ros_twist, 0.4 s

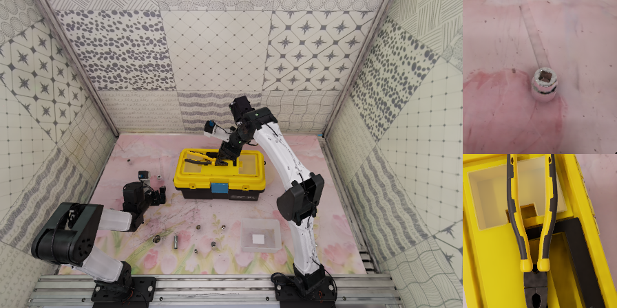R 399 -24 257, 19 53 -82, 96 -27 4, 54. L 367 282 44, 85 -1 -53, 1 -100 3, 92. Camera -140 -52 873, 65 -1 -76, 0 -100 0

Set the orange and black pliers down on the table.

right_twist: {linear: {x: 0.001, y: 0.003, z: 0.002}, angular: {x: 0.00, y: -0.01, z: 0.01}}
right_gripper: {position: 0.054}
left_twist: {linear: {x: 0.000, y: 0.000, z: 0.000}, angular: {x: 0.00, y: 0.00, z: 0.00}}
left_gripper: {position: 0.092}
